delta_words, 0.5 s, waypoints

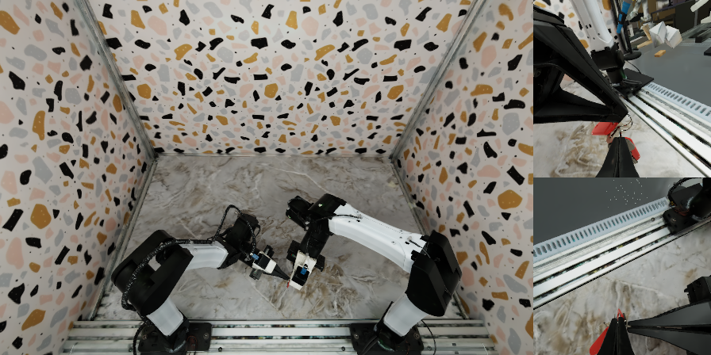R 87 719 239, -38 77 -51, -88 -14 45, 2. L 64 744 253, 86 13 -49, -51 27 -82, 2. Camera 875, 1 76 64, 100 -2 0

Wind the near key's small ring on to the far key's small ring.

R right 3 down 3 away 2 tipaway 1 tipright 1 close 2 L right 1 up 14 tipaway 1 cw 2 tipright 3 close 2
